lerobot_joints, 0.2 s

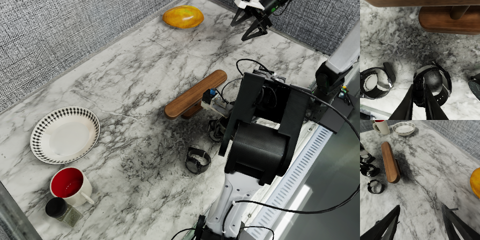R joints -14 86 61 -47 -48 -66, 329 -258 153, 38 66 -65, 86 -50 0, 77. L joints -69 104 65 -54 -25 -72, 171 47 40, 38 20 -90, 6 -98 -20, 19. Camera -6 421 693, 37 -42 -83, -75 -66 0
{"right_j1.pos": -13.7, "right_j2.pos": 86.2, "right_j3.pos": 60.9, "right_j4.pos": -46.7, "right_j5.pos": -47.7, "right_j6.pos": -65.6, "right_grip.pos": 84, "left_j1.pos": -69.5, "left_j2.pos": 104.2, "left_j3.pos": 64.6, "left_j4.pos": -53.8, "left_j5.pos": -25.3, "left_j6.pos": -71.6, "left_grip.pos": 20}

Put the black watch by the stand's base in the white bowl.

{"right_j1.pos": -13.7, "right_j2.pos": 86.2, "right_j3.pos": 60.9, "right_j4.pos": -46.7, "right_j5.pos": -47.7, "right_j6.pos": -65.6, "right_grip.pos": 83, "left_j1.pos": -68.8, "left_j2.pos": 100.8, "left_j3.pos": 68.6, "left_j4.pos": -63.1, "left_j5.pos": -25.3, "left_j6.pos": -69.7, "left_grip.pos": 13}
